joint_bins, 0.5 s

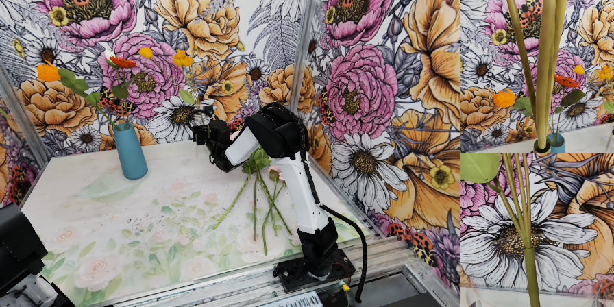R joints 26 123 67 59 21 -1, 548 -100 195, 99 10 7, 10 -99 0, 70. L joints 46 67 111 -45 60 0, 244 348 577, 97 -25 -1, -25 -97 1, 4. Camera -284 7 633, 80 -20 -57, -25 -97 0

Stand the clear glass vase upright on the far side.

143 155 172 112 151 125 82 128 128 128 128 128 128 0
